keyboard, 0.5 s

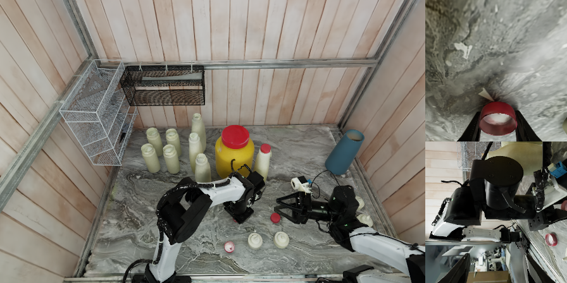R 196 720 346, -98 6 19, 6 100 2, 62. L 70 897 384, 0 100 0, 66 0 -75, 38. Camera 911, -2 75 66, 100 3 0

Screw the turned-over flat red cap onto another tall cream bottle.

R> a6 s5 q2 x1 L> d25 r80 w3 i3 q1 l17 x38
